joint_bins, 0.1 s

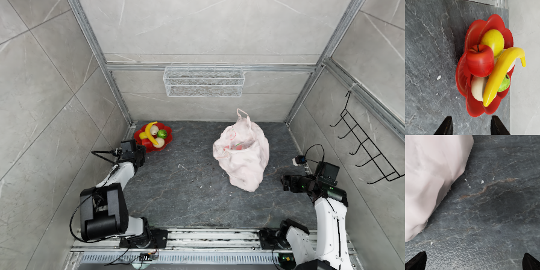R joints -27 46 40 -51 -18 -24, 216 -361 168, 61 2 -79, 4 -100 0, 92. L joints 12 82 44 -4 2 -74, 390 385 134, 73 12 -67, 68 -12 72, 35. Camera -116 54 872, 65 0 -76, 0 -100 1

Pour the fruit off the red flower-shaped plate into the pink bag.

128 128 128 128 128 128 255 128 138 129 137 128 128 93
